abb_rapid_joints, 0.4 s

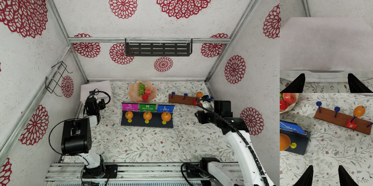R joints -2 56 57 -54 -8 -8, 268 -291 220, 63 11 -77, 17 -99 0, 43. L joints 10 96 40 29 -3 -2, 441 391 112, 87 21 -44, 24 -97 0, 73. Camera -115 75 894, 63 -1 -78, 0 -100 0
T_ROB_R: MoveAbsJ [-2.2,56.3,57.2,-53.9,-7.9,-8.4], vmax, fine, tool0;
T_ROB_R: g_MoveTo 43.5;
T_ROB_L: MoveAbsJ [9.6,96.2,39.9,29.3,-3.4,-1.5], vmax, fine, tool0;
T_ROB_L: g_MoveTo 73.3;

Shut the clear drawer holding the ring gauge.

T_ROB_R: g_MoveTo 44.0;
T_ROB_L: MoveAbsJ [9.3,81.6,33.9,18.7,-3.6,-1.8], vmax, fine, tool0;
T_ROB_L: g_MoveTo 73.8;
